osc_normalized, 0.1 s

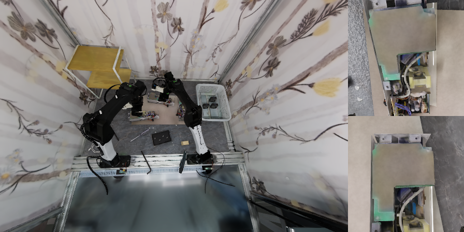R 499 3 94, 14 55 -82, 99 -15 7, 93. L 345 149 129, -1 1 -100, 100 5 -1, 95. Camera -5 -37 856, 38 -9 -92, -2 -100 8

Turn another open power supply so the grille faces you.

[0.001, -0.003, -0.047, -0.011, 0.018, -0.001, -0.97, 0.000, 0.000, 0.000, 0.000, 0.000, 0.000, -1.00]
